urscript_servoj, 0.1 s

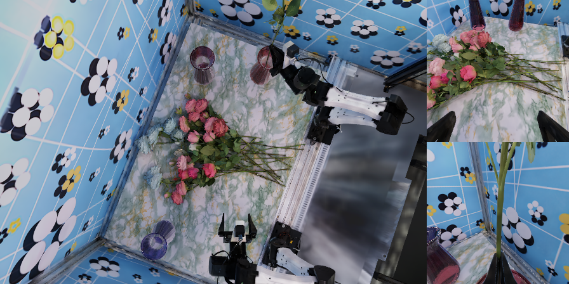R joints -3 61 35 23 32 6, 349 -417 283, 81 -59 -5, -59 -80 -8, 2. L joints 16 71 59 -68 62 79, 245 217 220, 31 -83 -47, -94 -35 0, 92. Camera 405 40 1210, 2 -6 -100, -93 -36 0
servoj([-0.0606, 1.0682, 0.6093, 0.4079, 0.5615, 0.1098]) # right
rq_move(251) # right
servoj([0.2709, 1.2391, 1.0214, -1.1794, 1.0777, 1.3819]) # left
rq_move(2) # left

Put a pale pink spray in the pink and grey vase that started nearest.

servoj([-0.0650, 1.0868, 0.5543, 0.4973, 0.5563, 0.1253]) # right
rq_move(255) # right
rq_move(1) # left
